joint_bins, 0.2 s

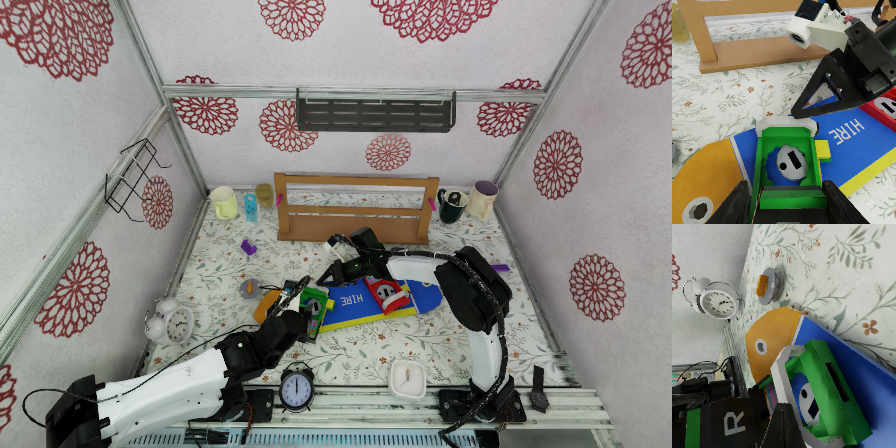R joints 38 119 72 -2 -49 32, 301 94 85, -10 86 -50, 38 -43 -82, 0. L joints -58 45 18 -13 -34 -27, 207 146 128, 82 -26 -51, -29 -96 4, 51. Camera -140 60 876, 64 -1 -77, 0 -100 1

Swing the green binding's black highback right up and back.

128 128 128 128 128 128 0 129 130 130 125 130 127 141
